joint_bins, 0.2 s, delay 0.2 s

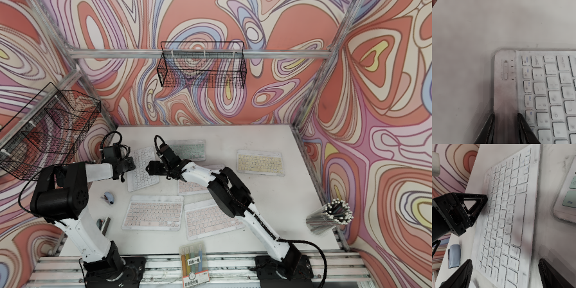R joints 50 148 117 -6 -15 44, 399 241 51, 30 76 -58, 36 -65 -66, 76. L joints 11 112 56 7 -4 -8, 453 400 18, 63 18 -76, 33 -94 5, 26. Camera -53 -58 797, 63 -1 -78, -1 -100 0

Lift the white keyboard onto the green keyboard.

129 130 134 130 129 130 207 140 129 123 138 161 114 53
